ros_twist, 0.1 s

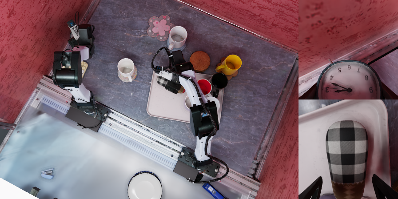R 300 -22 54, -2 11 -99, 100 2 -2, 86. L 307 539 47, 34 68 -65, 89 -46 -2, 80. Camera -53 -59 1299, 17 9 -98, 44 -90 0

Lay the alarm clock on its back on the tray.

right_twist: {linear: {x: 0.001, y: 0.003, z: 0.006}, angular: {x: -0.02, y: 0.00, z: 0.00}}
right_gripper: {position: 0.087}
left_twist: {linear: {x: 0.003, y: -0.021, z: 0.076}, angular: {x: -0.02, y: 0.03, z: -0.01}}
left_gripper: {position: 0.073}
